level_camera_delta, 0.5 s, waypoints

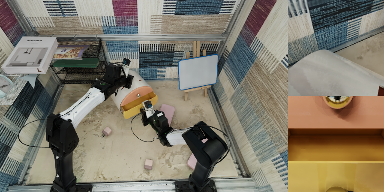R -4 755 506, -52 22 83, 85 0 53, 23. L -79 620 641, 40 46 79, 89 0 -45, 21. Camera 889, 0 78 63, 100 0 0

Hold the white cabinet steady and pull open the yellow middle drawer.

R544500431499500499489 L495522492491501504499
